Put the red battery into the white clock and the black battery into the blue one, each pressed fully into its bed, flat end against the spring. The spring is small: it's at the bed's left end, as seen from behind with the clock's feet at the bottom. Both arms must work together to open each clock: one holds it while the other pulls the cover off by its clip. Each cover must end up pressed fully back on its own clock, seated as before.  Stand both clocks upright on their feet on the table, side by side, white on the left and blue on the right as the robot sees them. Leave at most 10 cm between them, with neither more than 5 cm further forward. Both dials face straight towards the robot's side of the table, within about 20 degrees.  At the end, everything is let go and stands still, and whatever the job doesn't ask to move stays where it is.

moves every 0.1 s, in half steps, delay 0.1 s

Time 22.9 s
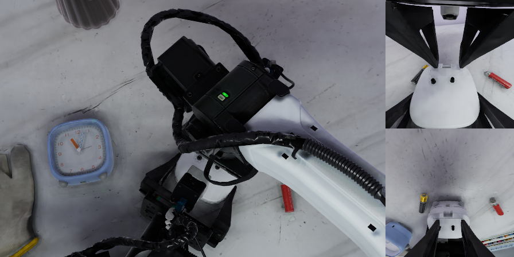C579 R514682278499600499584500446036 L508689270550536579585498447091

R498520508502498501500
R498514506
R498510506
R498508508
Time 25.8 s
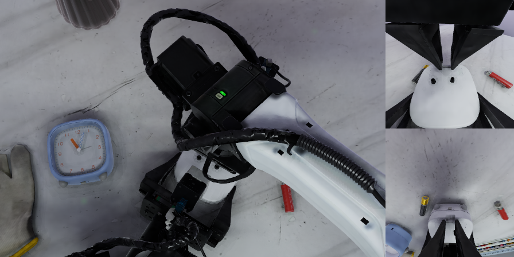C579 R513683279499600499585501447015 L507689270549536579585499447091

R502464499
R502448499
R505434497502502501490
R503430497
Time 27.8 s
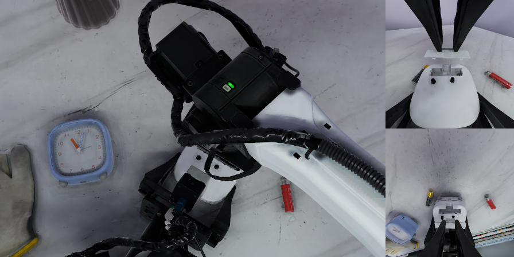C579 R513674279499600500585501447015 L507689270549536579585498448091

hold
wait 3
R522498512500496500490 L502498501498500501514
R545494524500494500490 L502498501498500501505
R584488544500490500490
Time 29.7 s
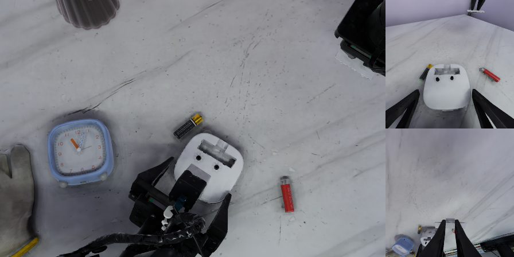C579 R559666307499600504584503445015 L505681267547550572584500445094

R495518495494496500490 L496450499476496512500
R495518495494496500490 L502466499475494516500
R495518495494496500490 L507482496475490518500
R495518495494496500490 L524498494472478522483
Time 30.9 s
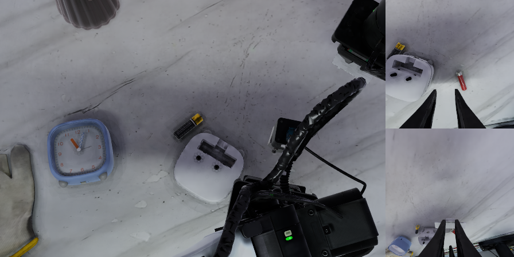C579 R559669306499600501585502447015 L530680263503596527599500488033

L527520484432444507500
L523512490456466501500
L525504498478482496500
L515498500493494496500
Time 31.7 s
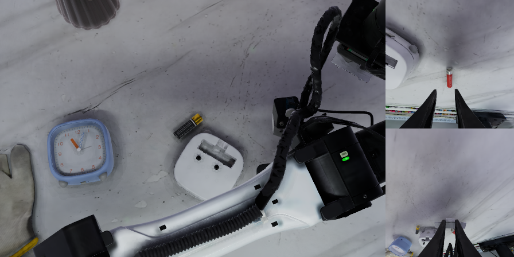C579 R559669306498600502585502447015 L536682262501600497599500512033

L509502513507500498500
L509502513507500498500
L509502513507500498500
L508502510
L504502507
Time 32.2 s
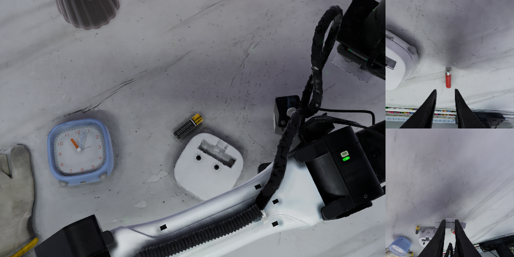C579 R559669306499600502585502447015 L537682263501600499599499512033

L503500505
hold
hold
hold
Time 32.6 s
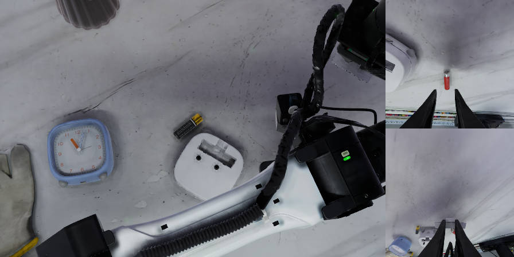C579 R559669306499600502585502447015 L537682264502600500599498512033

hold
L502510499
L507520498501496498500
L507538496
L504556493500494500500
L500554492
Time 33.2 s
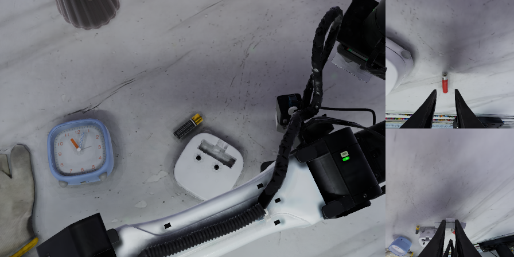C579 R559669306499600502585502447015 L537687264502600500599498514033

L500544494500498500500
L501530496
L501520496
L499510496
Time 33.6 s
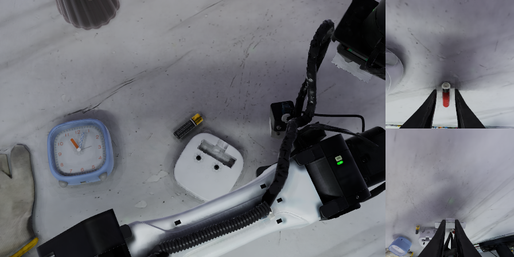C579 R559669306498600502585502447015 L537692264502600501599498515033

L497504495
L495502495
L495502495
L495502495
L495502495
L496502493
L493502494
L495500495
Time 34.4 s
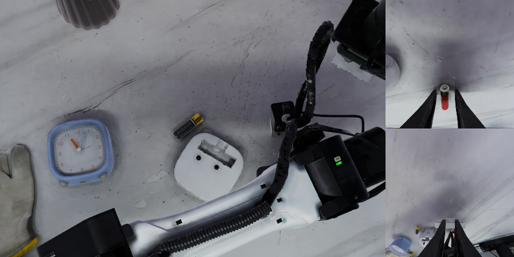C579 R559669306498600502585502447015 L537693264502600501599498515033

L497498495
L497500495
L497500495
L497498495
L497500495
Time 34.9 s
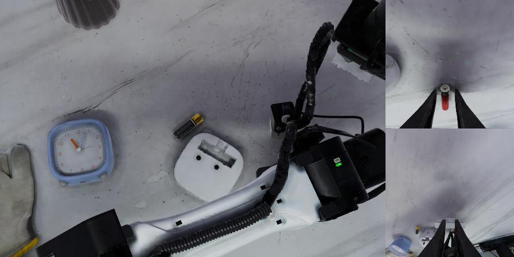C579 R559669306498600502585502447015 L537693264502600501599498515033

L497500495
L497500495
L497500495
L497500495
L497500497
L497500497498502501467
L497500497498502501467
L506498500499502498487
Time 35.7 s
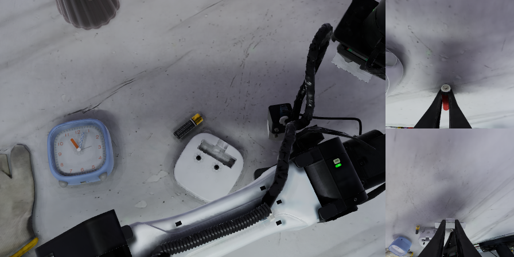C579 R559669306498600502585502447015 L536693263500600501599500515013

L506498502499502498488
L506498502501500498488
L505498503
L505498503
L506498502
L504482501
L501466502
L489440512501488498490
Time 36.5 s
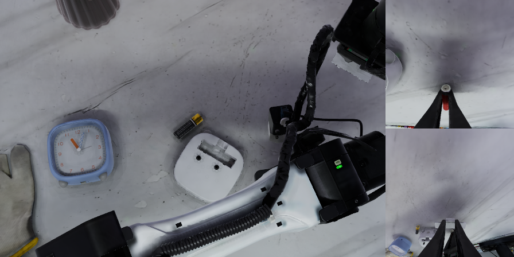C579 R559669306499600502585502447015 L537692262501600500599499515012

L474420520500476500490
L449412536501444496490
L431402552504418493490
L400406573504390491490
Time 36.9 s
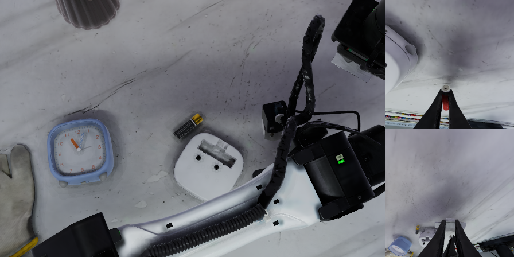C579 R559669306499600502585502447015 L532684265500600499595500531012

L383418583505374489490
L390448575504386491490
L409470565504402493490
L450500541505440495490
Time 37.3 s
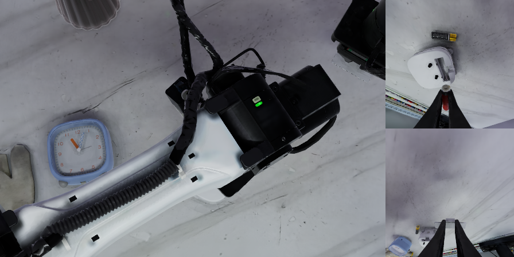C579 R559669306499600502585502447015 L513676276501600499563500578012

L476520521502470499490
L492514506502488499490
L499500504504496499490
L500494506
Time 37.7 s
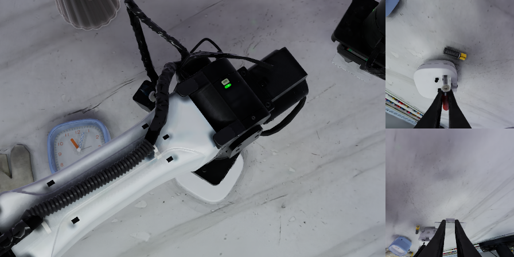C579 R559669306499600502585502447015 L510679278501600499554501584012

L499494504
L497494505
L497494505
L496494507
L497494505
L497494505
L497494505
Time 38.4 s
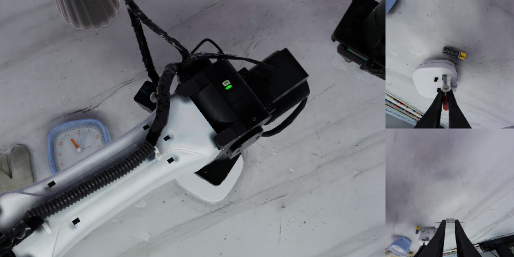C579 R559669306499600502585502447015 L510679277501600499554501584012

L497492505
L497492505
L497492503
L499492502
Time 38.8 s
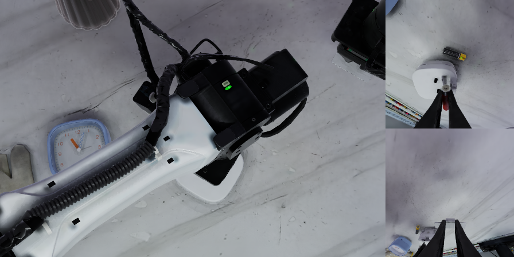C579 R559669306499600502585502447015 L509679278500600500554500584012

L500494500
hold
hold
hold
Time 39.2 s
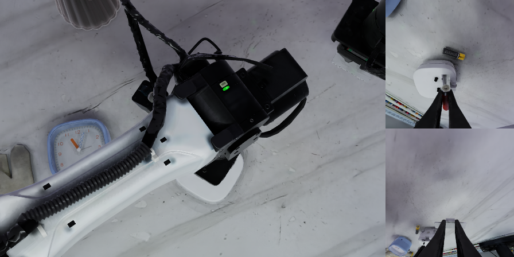C579 R559669306499600502585502447015 L509678278501600501554499584012

L502506501501498498490
L502514501501496498490
L502524501
L504530501501494498490
L504526501
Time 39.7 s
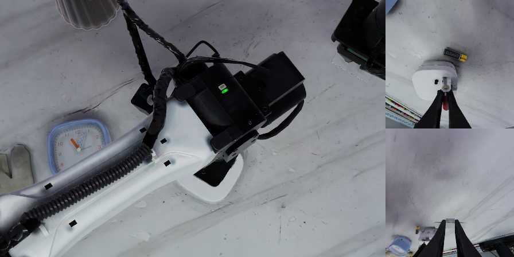C579 R559669306499600502585502447015 L509681278501600501552499585012

L504522501500498500490
L503510503
L501504502
hold
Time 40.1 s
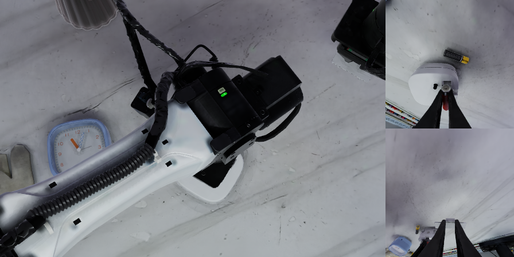C579 R559669306499600502585502447015 L509682278501600501551499586012

L502504501
L502504501
L502504501
L502504501
L502504501
hold
L502504501
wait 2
L500504500
L498506499
L498506499
L498506499
L499504498498500501514
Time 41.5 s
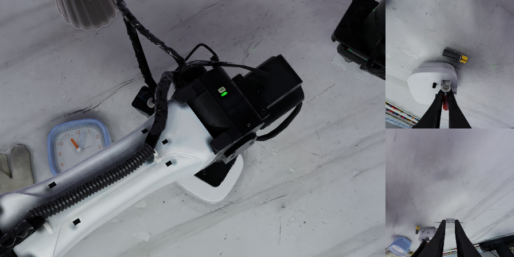C579 R559669306499600502585502447015 L509682278501600501551498586012

L499502498498500499510
L499486498498502499508
L497472497
L500466492
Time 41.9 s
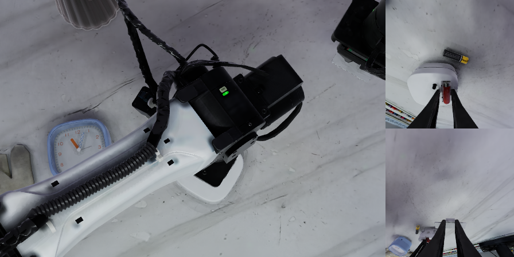C579 R559669306499600502585502447015 L509681278501600501551499586022

L502466486498502501500
L511480480498500501491
L522490479498500501491
L527506476498500501481
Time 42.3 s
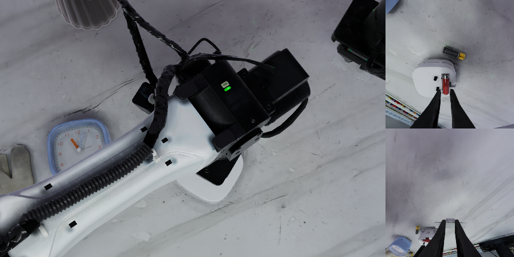C579 R559669306499600502585502447015 L511677277501600501552498586014

L526518478498500501485
L509514488
L501504496
L499496502
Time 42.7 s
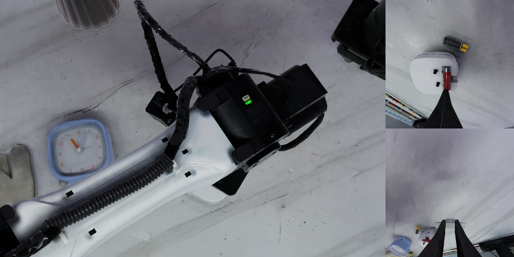C579 R559669306499600502585502447015 L514679275500600500552500585000

hold
hold
L502496499
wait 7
L500506500
L501514502
L499526502
L498536499
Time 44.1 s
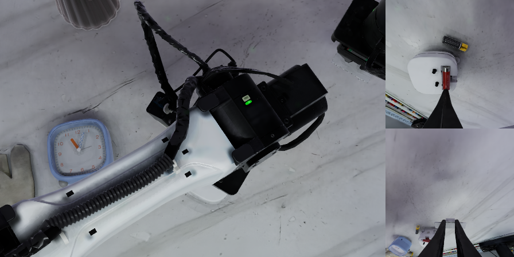C579 R559669306499600502585502447015 L514680275501600501552499585000

L491548494497502503500
L486554490494502507500
L473566483490502516500
L460578477486502523500
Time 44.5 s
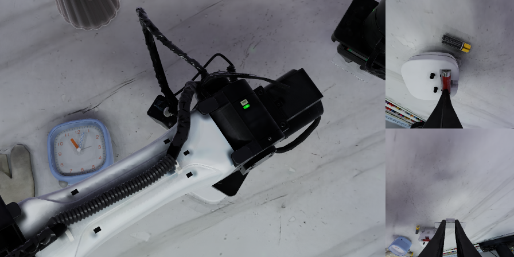C579 R559669306499600502585502447015 L514684275501600500552499585000

L460574477486502523500
L458576477485502525500
L471540484490502516500
L486504492496502507500
L489470495499502504500
L493438496502502501500
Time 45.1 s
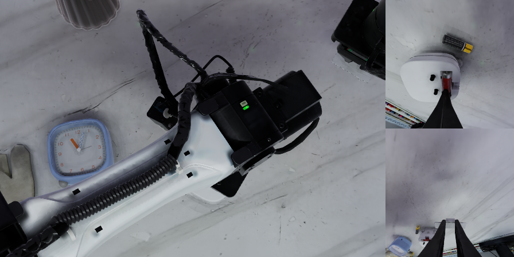C579 R559669306499600502585502447015 L514684274501600499552500585000

L494430498
L494434498500502500500
L490458497
L492478498499502502500
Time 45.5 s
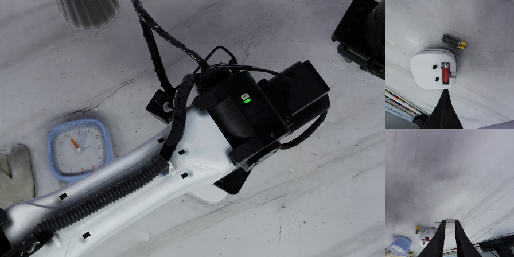C579 R559669306499600502585502447015 L515675275502600501552498585000

L491494496
L492496498
L492496498
L492496498
L492496498
L492496498
L494496498
